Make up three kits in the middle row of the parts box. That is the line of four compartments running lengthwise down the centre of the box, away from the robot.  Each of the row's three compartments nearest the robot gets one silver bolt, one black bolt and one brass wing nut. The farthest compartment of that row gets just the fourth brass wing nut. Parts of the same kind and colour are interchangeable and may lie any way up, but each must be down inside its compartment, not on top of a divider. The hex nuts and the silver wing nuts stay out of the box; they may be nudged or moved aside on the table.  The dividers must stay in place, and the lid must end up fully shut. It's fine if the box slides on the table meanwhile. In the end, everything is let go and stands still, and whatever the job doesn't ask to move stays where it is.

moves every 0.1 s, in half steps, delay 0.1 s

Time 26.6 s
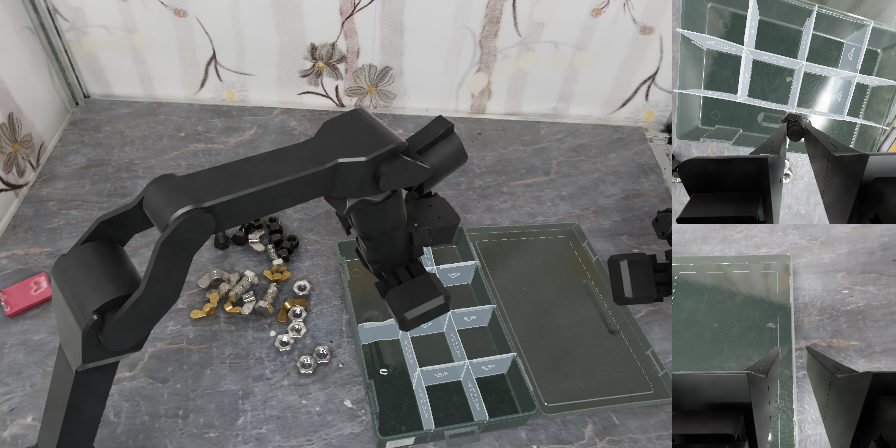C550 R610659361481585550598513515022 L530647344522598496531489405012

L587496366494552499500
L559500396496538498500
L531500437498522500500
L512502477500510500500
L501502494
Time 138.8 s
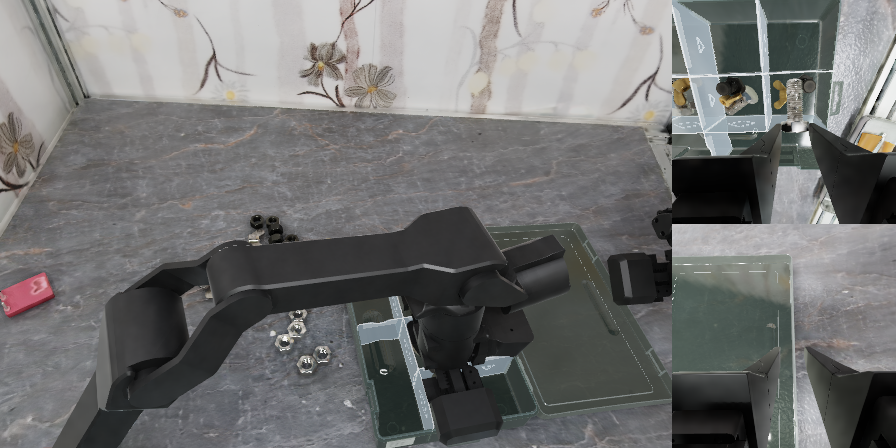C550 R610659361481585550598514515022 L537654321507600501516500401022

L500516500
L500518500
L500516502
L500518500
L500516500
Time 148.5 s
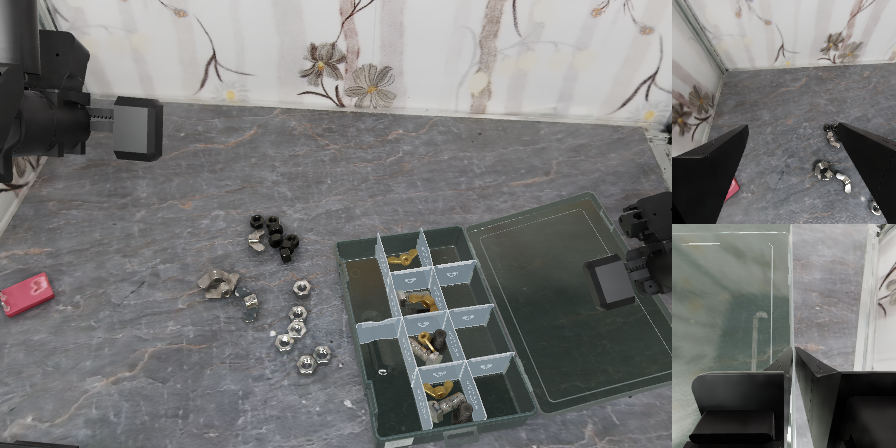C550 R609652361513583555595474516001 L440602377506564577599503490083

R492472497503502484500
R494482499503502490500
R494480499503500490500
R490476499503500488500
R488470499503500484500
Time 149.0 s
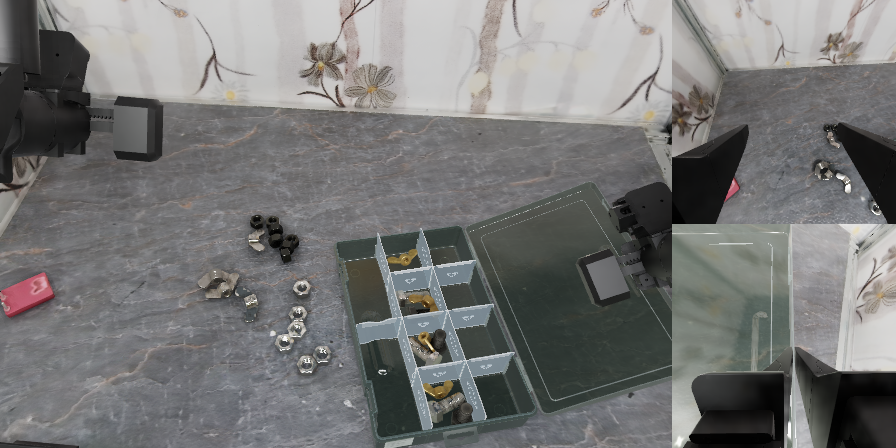C550 R607645361524579557591461515001 L440602377506564577599503490083

R488472497503502484500
R492482499503500490500
R492482499503500492500
R488480497501500488500
R486472497503502484500
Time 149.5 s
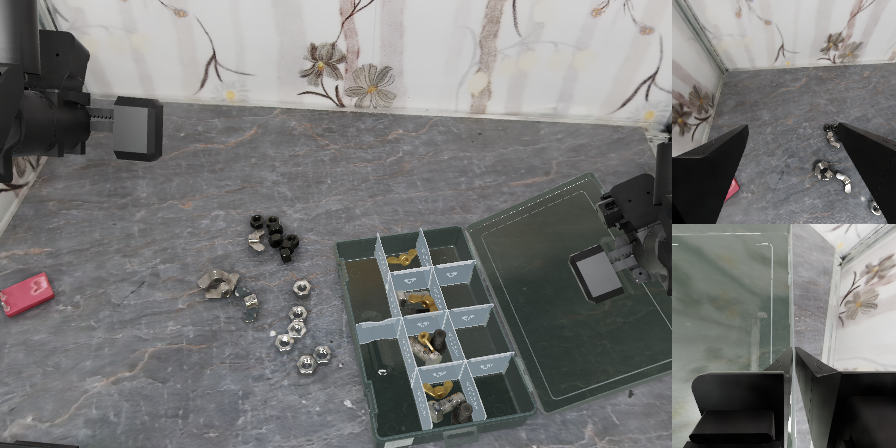C550 R605640361532575558587452514001 L440602377506564577599503490083

R484472497503500484500
R492484497501500490500
R498492498502500496520
R500500500502500500520
R500500500500500500516
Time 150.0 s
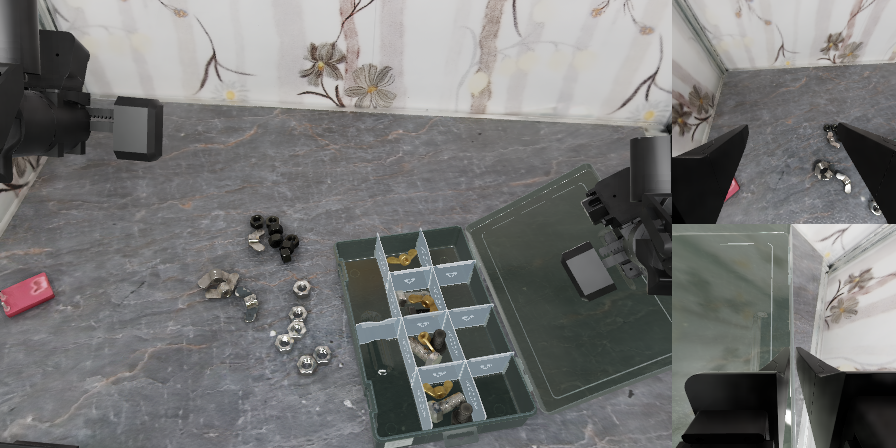C550 R603636360539571559582444513014 L440602377506564577599503490083

hold
hold
hold
hold
hold
R498500500497500514536
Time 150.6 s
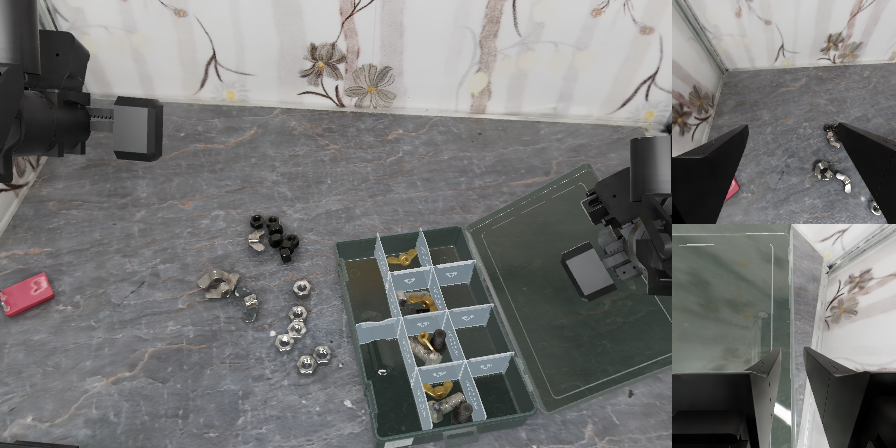C550 R603636360539571559582444514021 L440602377506564577599503490083

R498500500496500528536
R496502498495498537523
R494506499493498537500
R494506499493498537500
R492506499493498537500
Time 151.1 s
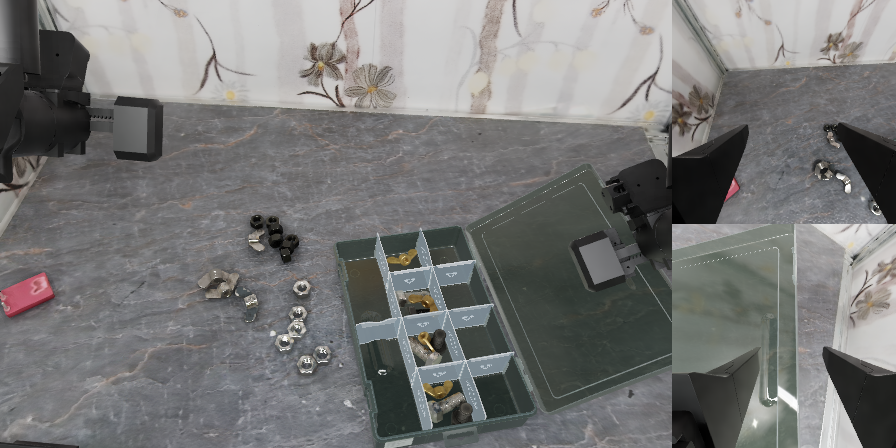C550 R602637360520580556593467516056 L440602377506564577599503490083

R492506497495498537500
R492506497495500537500
R490510495493500537500
R488510495493498537500
R485512493493498537500
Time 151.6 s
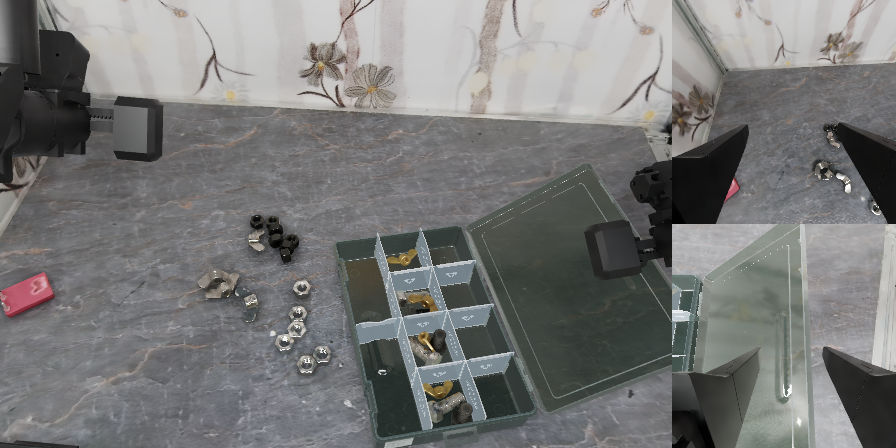C550 R599639359493585552599499516056 L440602377506564577599503490083

R485512493493498537500
R483500493496500524500
R484482497499500510500
R482476498
R482474496500500502500
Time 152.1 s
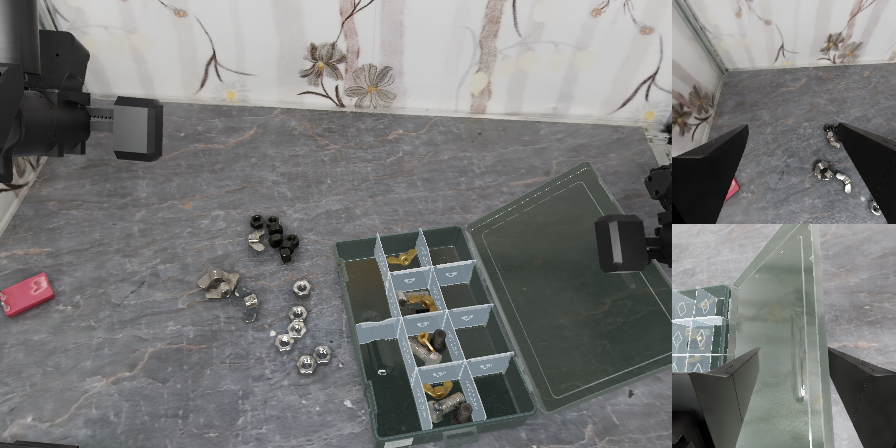C550 R595638358475584548597520515056 L440602377506564577599503490083

R482474496500500504500
R482476496
R486482497500500504500
R484482497
R480482496
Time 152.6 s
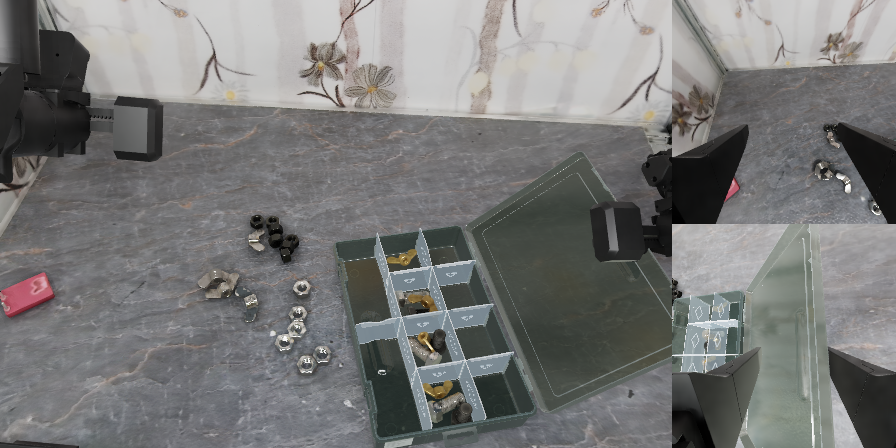C550 R592633357474583549596521516056 L440602377506564577599503490083

R476478496500500502500
R478480496498500504500
R477480494
R477480494
R482484496500500502500
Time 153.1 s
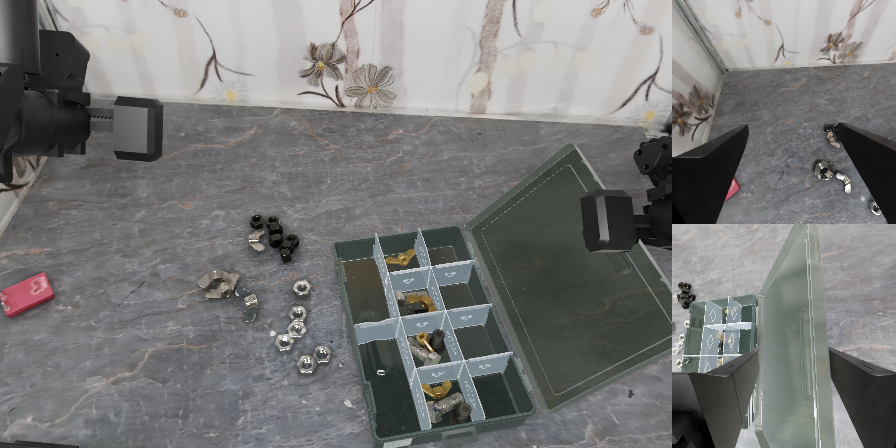C550 R586627356472583549596523516056 L440602377506564577599503490083

R482486496
R477486494
R473486494
R473484494
R476484496
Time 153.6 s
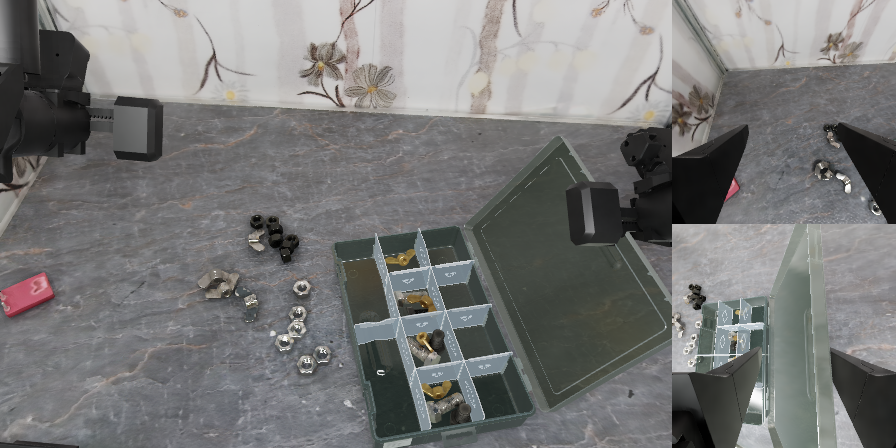C550 R581624355472583548596523516056 L440602377506564577599503490083

R476484496
R482486496
R480488496
R476490496
R473488494
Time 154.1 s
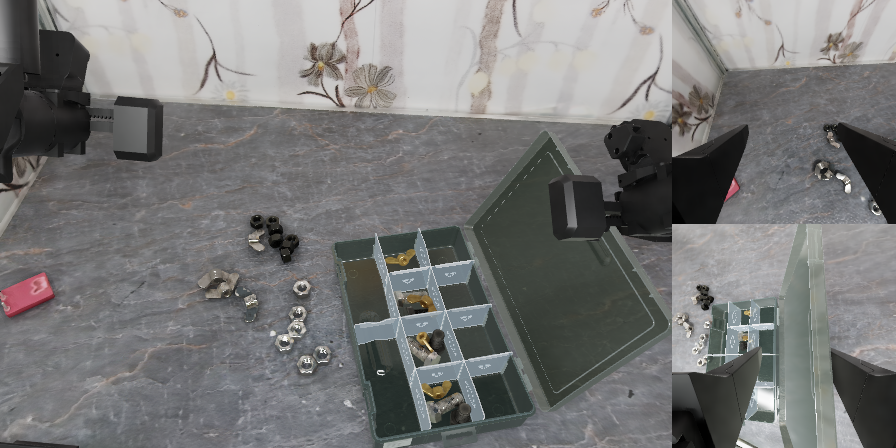C550 R575621354472583548596523516056 L440602377506564577599503490083

R471488494
R473490494
R473488494
R480492498
R478492496
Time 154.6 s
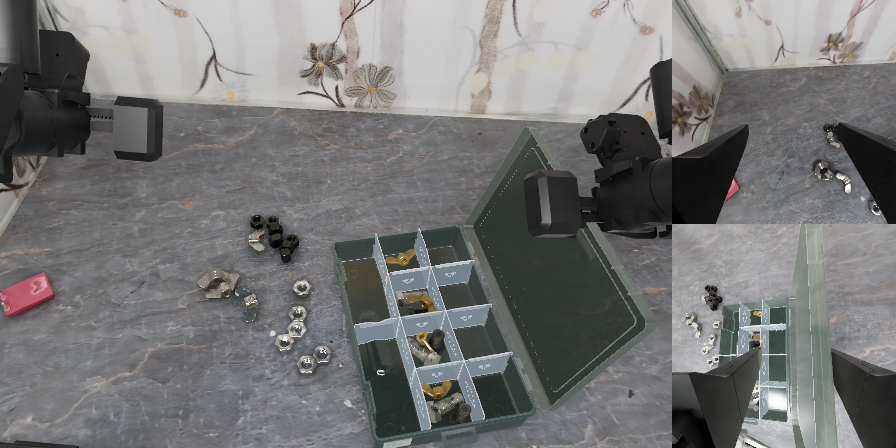C550 R568618353473583548596523516056 L440602377506564577599503490083

R475492494
R471492494
R472492496
R471492494
R473494494
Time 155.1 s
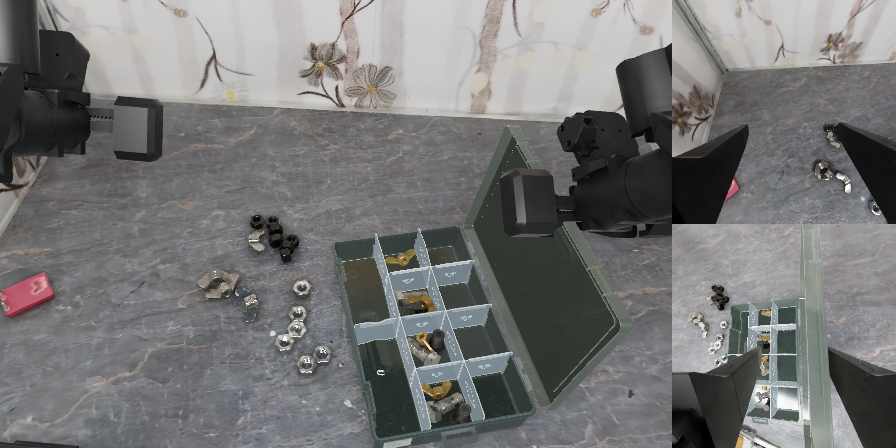C550 R562616352473583548596522516056 L440602377506564577599503490083

R476498496
R471498494498500498500
R471500494
R471500494496500498500
R472500496
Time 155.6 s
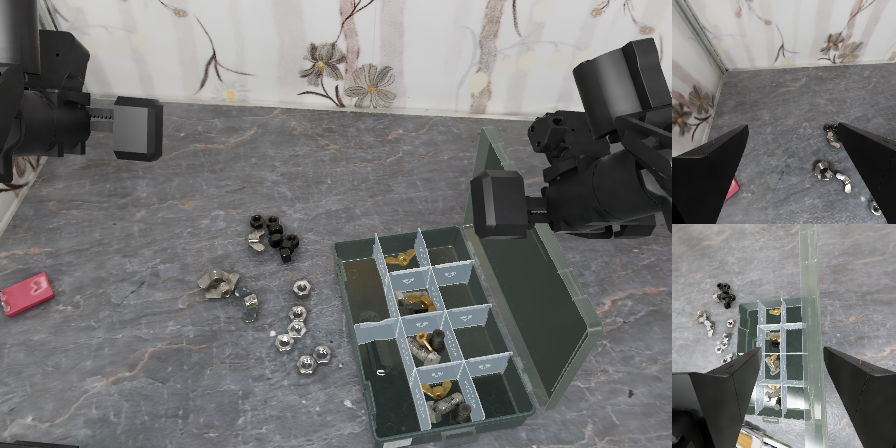C550 R555616351474584547597521516056 L440602377506564577599503490083

R474498496496500500500
R476502496
R472504496496500498500
R469506495
R472504496498500498500
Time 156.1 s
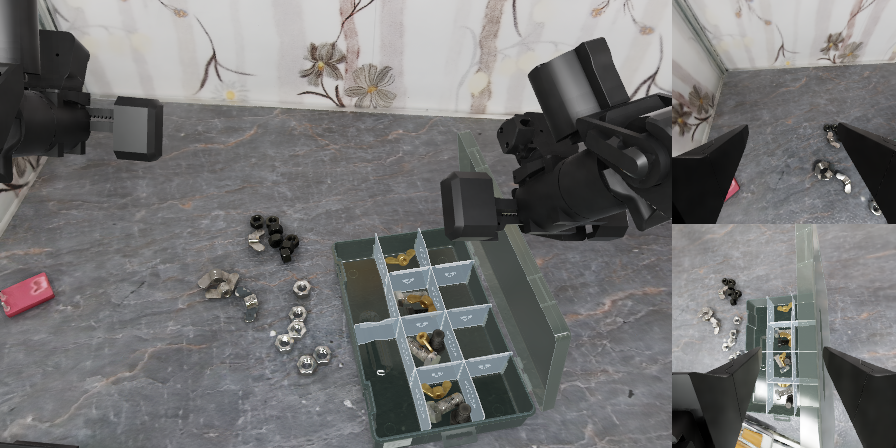C550 R548616350475586545597520516056 L440602377506564577599503490083

R471506494496498500500
R476504496
R476506496496500498500
R474508496
R472510496496500498500
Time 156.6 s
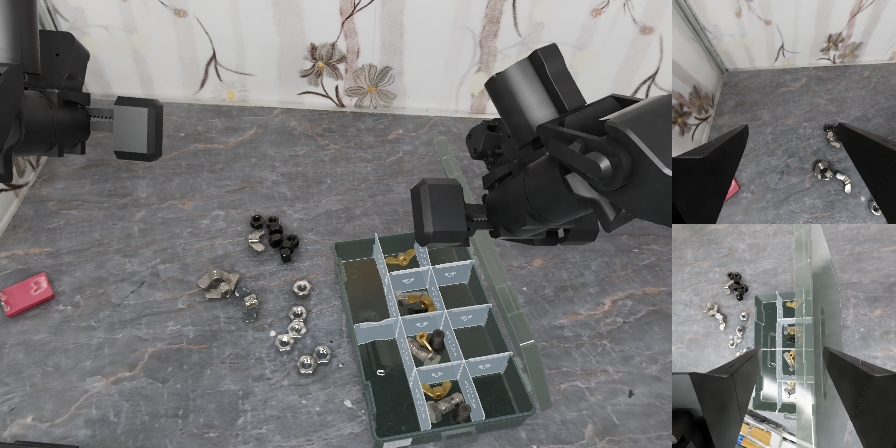C550 R541618348476587542597519516056 L440602377506564577599503490083

R472510496
R474510496496500500500
R478510496
R478512498498500498500
R476514498498500498500
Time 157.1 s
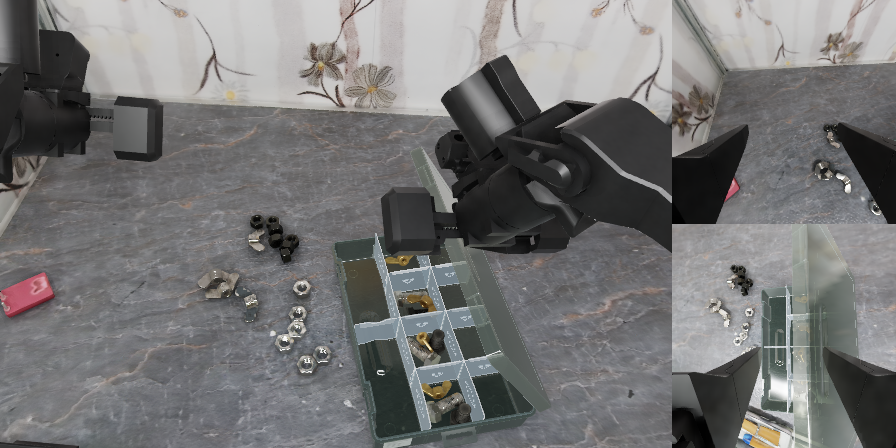C550 R535620347476589540597519516056 L440602377506564577599503490083

R474516496496500498500
R474514496
R476514498496500498500
R478514498
R480516498
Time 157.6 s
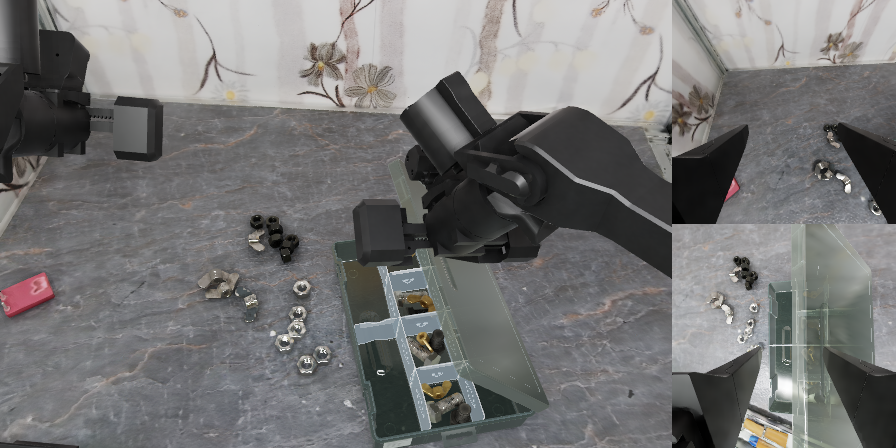C550 R529624346477590537597518516056 L440602377506564577599503490083

R480520496496500498500
R478520498
R476520498496500498500
R478520498
R482518498498500498500
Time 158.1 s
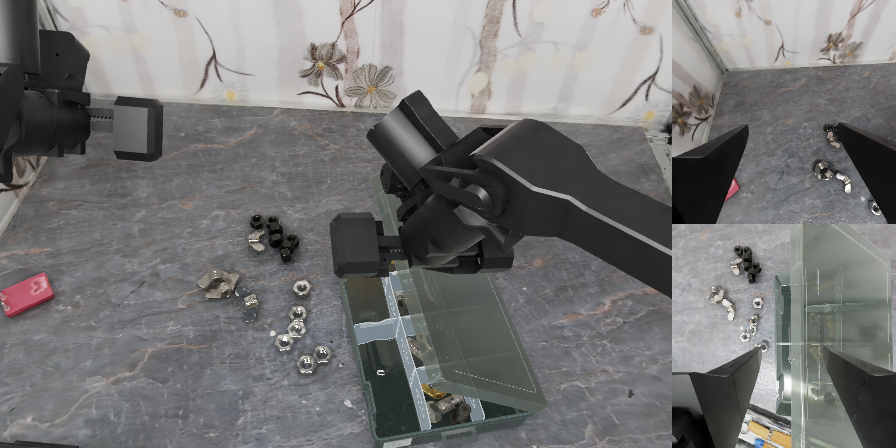C550 R523629345478591535597517516056 L440602377506564577599503490083

R482518498498500498500
R482524498496498498500
R482524498
R482524498496500500500
R484526497
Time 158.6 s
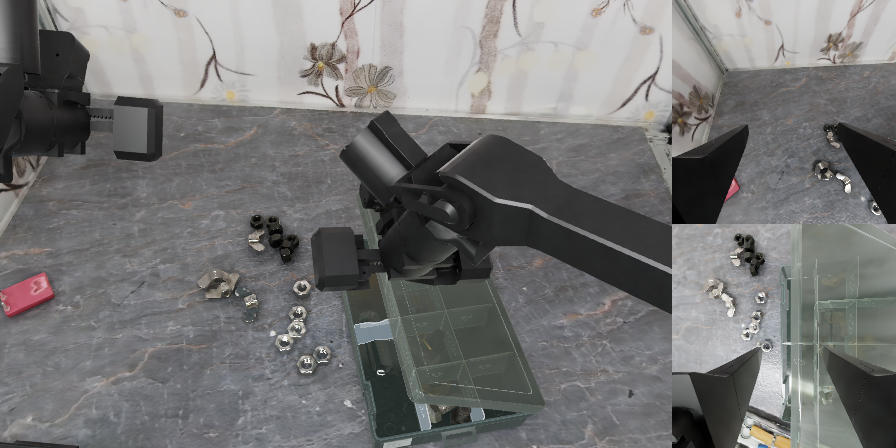C550 R519634345479592533597516516056 L440602377506564577599503490083

R484522497496500498500
R486524499
R486526499496500498500
R486526499
R486528499496500498500
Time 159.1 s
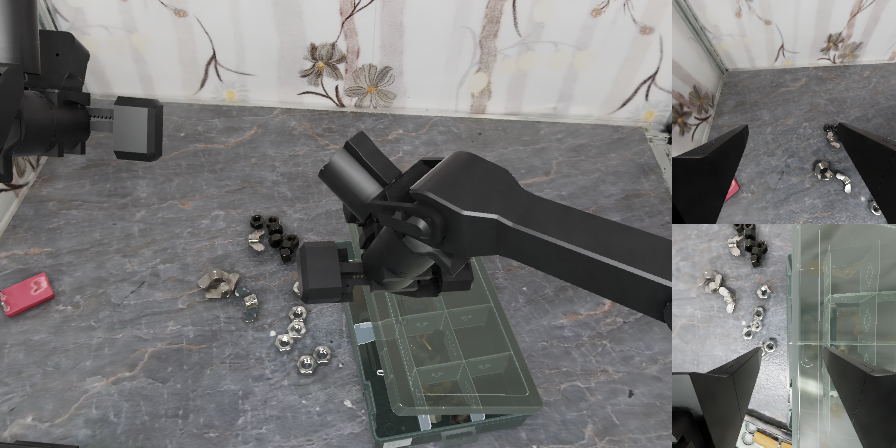C550 R515640344480593530598516516056 L440602377506564577599503490083

R488528499
R490526499498500498500
R492524499496500498500
R492524499
R494522501
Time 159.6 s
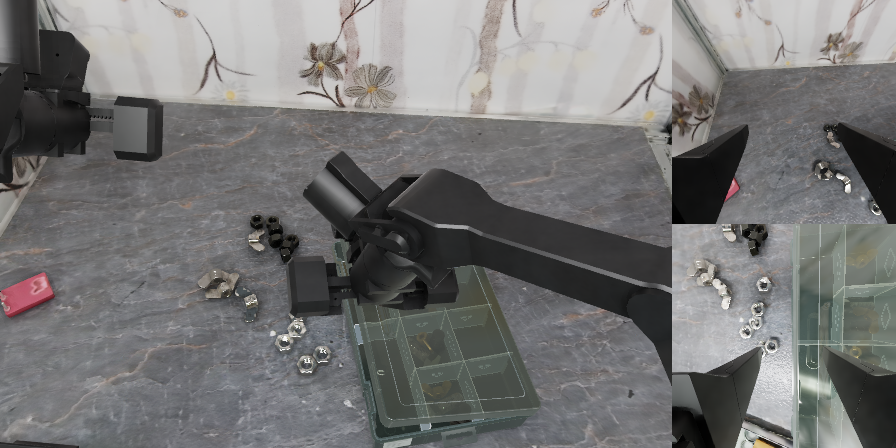C550 R512647344482594527598514516056 L440602377506564577599503490083

R496520500498500498500
R496518500
R496516500
R496514500498500500500
R496512500
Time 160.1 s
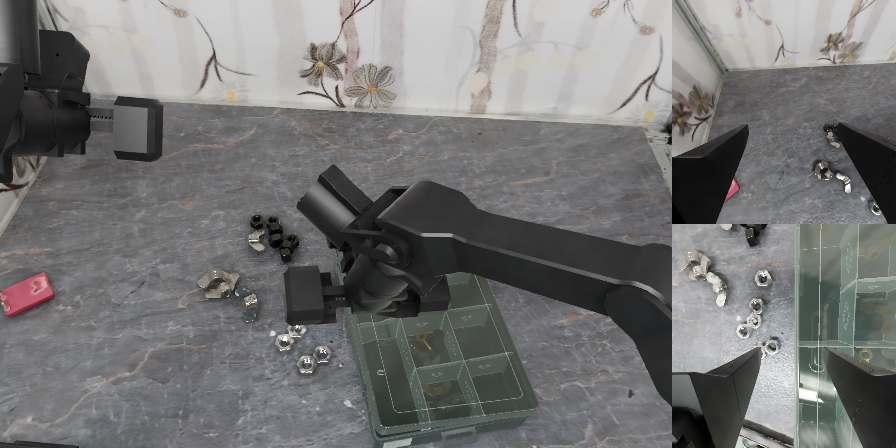C550 R511651344482595526598514516056 L440602377506564577599503490083

R498512500
R498510500498500498500
R500510500
R498508498
R498508498
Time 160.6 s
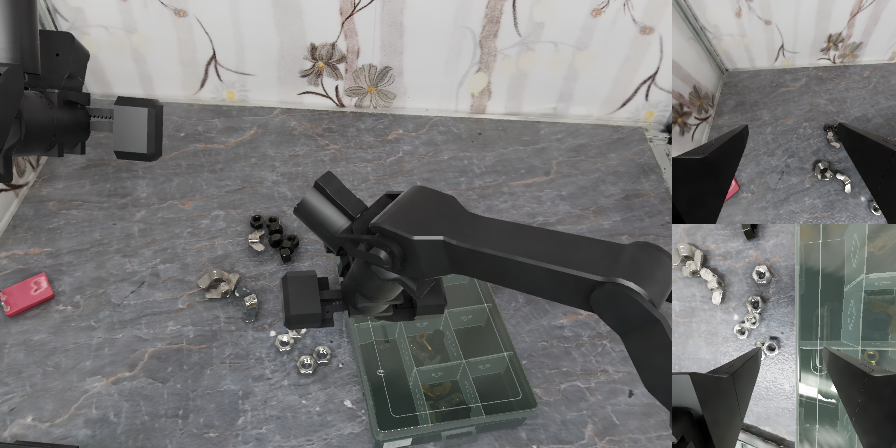C550 R511653343483595525598514516056 L440602377506564577599503490083

R498508500
R500512500
R500512500
R500510500
R500510500498500500500
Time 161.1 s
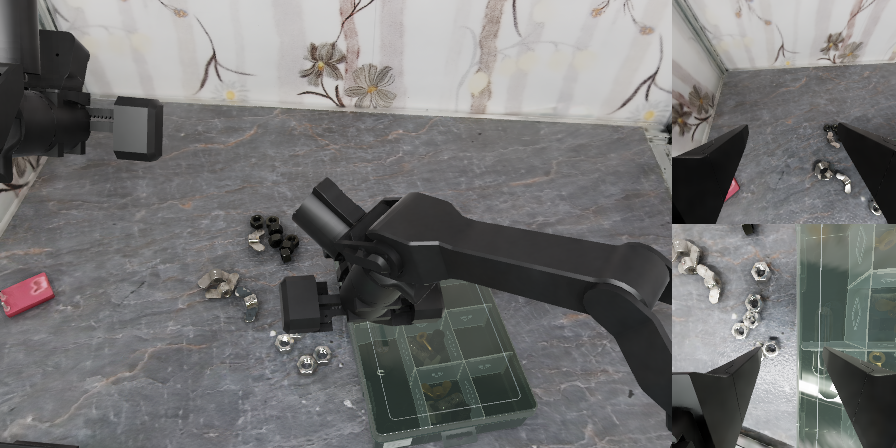C550 R510655343483595525598514516056 L440602377506564577599503490083

R498508500
R498506500
R500510500
R502508500
R500506500
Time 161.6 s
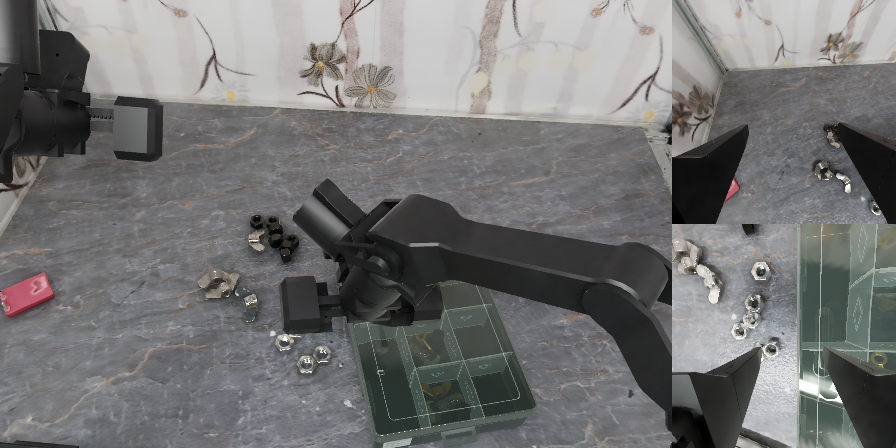C550 R510656343482595525598514516056 L440602377506564577599503490083

R502508500
R502508498
R502508498
R502508498
R500508498
R502508498
R502508498
R502508500
R502508498
R502508498
R502508498
R500508498
R502508498
R502508500
R500506500
R500508498
R502508498
R502506498
R502508500
R500508500
R502508498
R502506500
R502508498
R500508498
R508502505
R526488526504502500500
R553464552510506503500
R585442575518510504500
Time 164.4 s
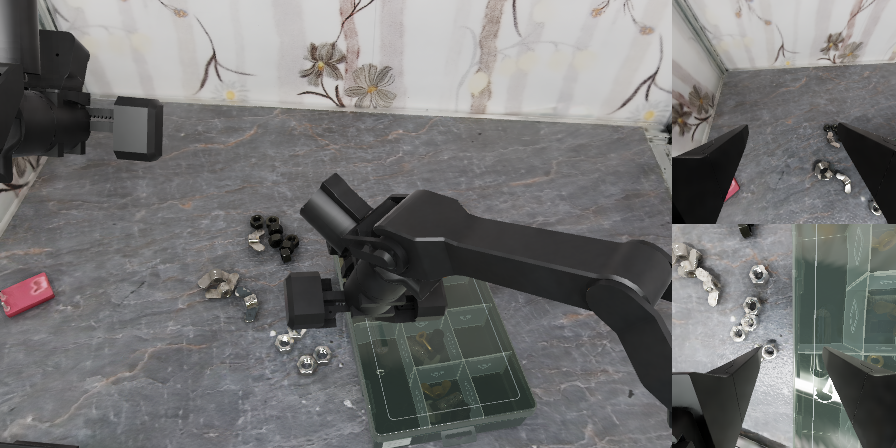C550 R513655346481595526598515515056 L440602377506564577599503490083

R612422583523512506500
R636412581526512504500
R657406575530516501500
R672400557534516497500
R676402535535518491500
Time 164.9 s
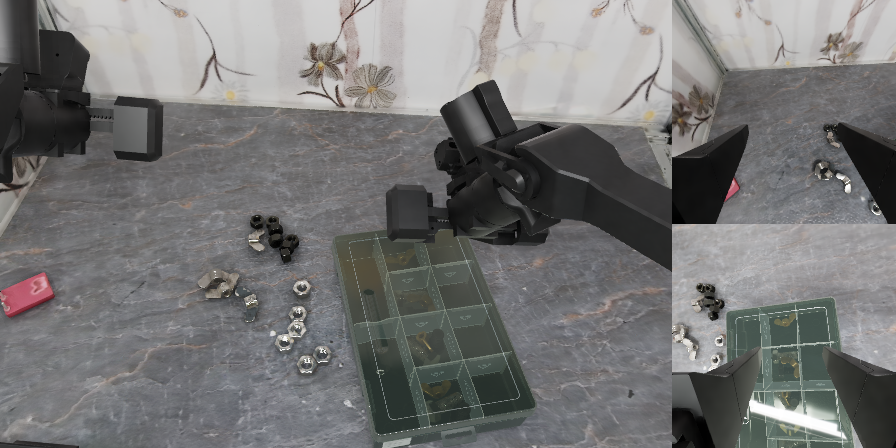C550 R544634366482586548598516508056 L440602377506564577599503490083

R672406513533518485500
R658414496531518483500
R643426484527518482500
R614440474521516482500
R584456475515512485500
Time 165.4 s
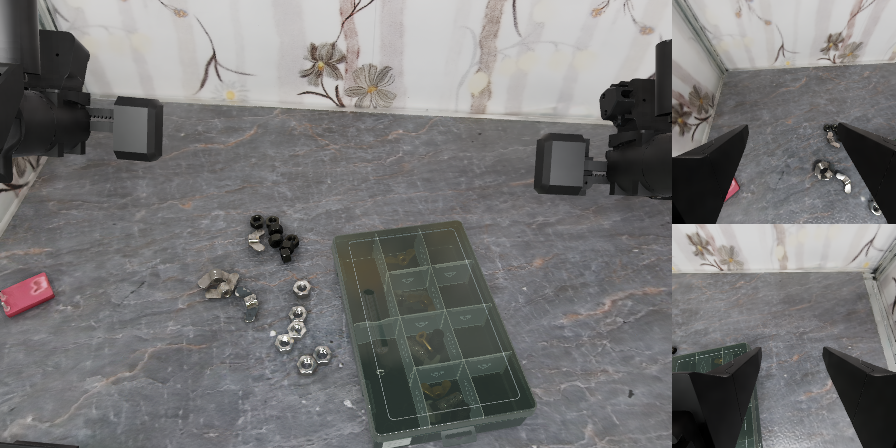C550 R587611368502570571600502495056 L440602377506564577599503490083

R549474482509506491500
R521492492
hold
hold
hold
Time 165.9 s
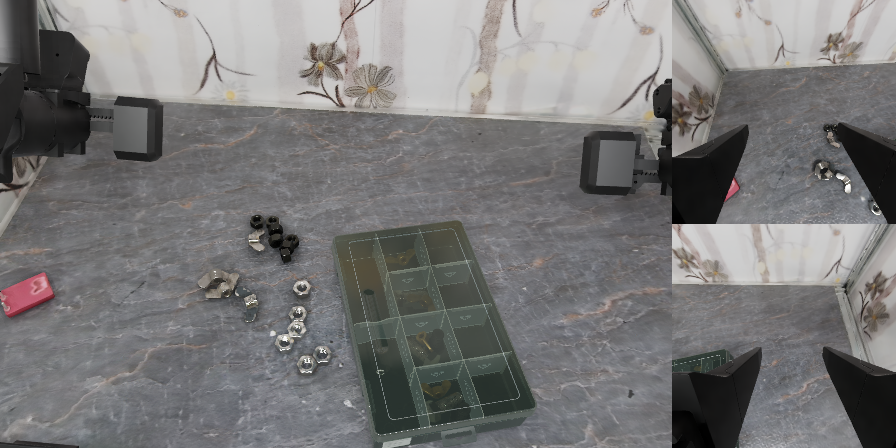C550 R593608366507567574600499492056 L440602377506564577599503490083

hold
hold
hold
hold
hold
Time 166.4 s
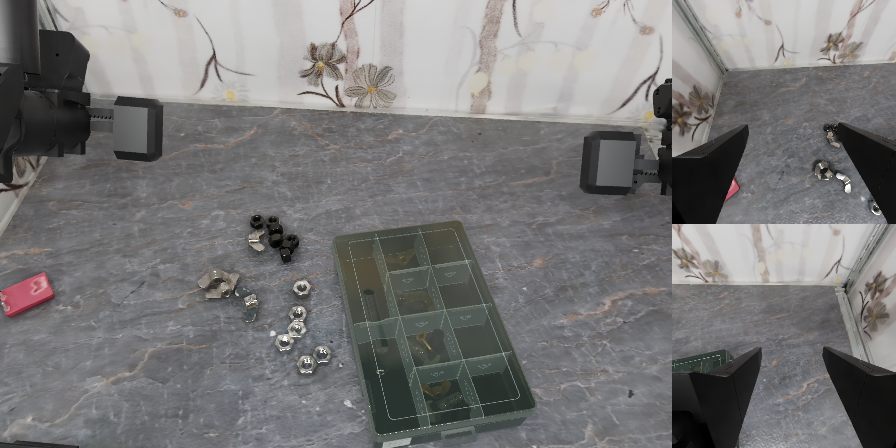C550 R593608366507567574600499492056 L440602377506564577599503490083

hold
hold
hold
hold
hold
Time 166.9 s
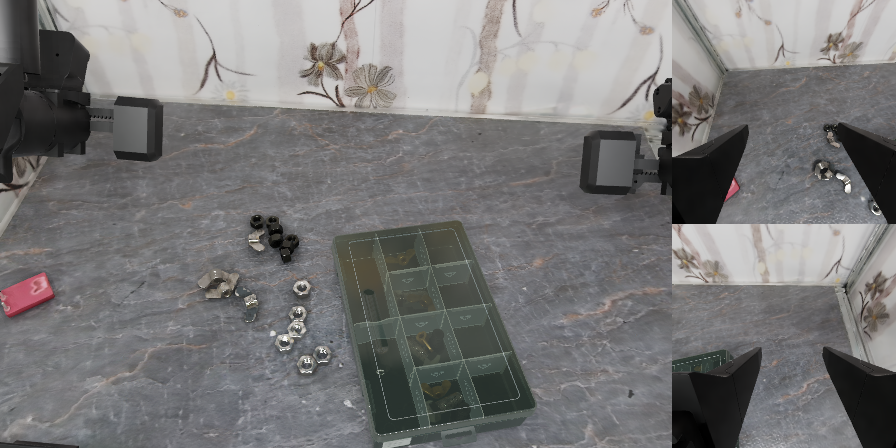C550 R593608366507567574600499492056 L440602377506564577599503490083

done
